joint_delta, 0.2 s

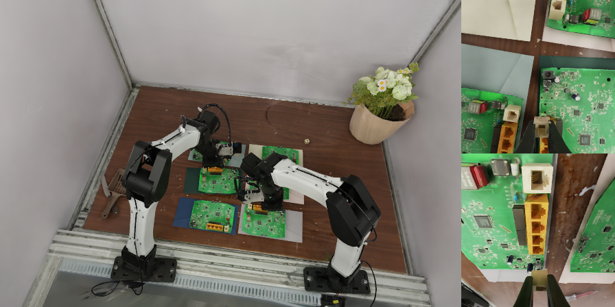R joints 45 107 76 -66 9 -40, 223 -111 53, -2 -23 -97, 100 -7 -1, 15. L joints -22 120 89 -49 23 63, 381 85 44, 0 -43 -90, -100 -6 2, 15. Camera -149 36 959, 54 2 -84, 5 -100 2

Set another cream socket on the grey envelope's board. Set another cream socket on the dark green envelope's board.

R506492494509492514497 L493484476520523509497
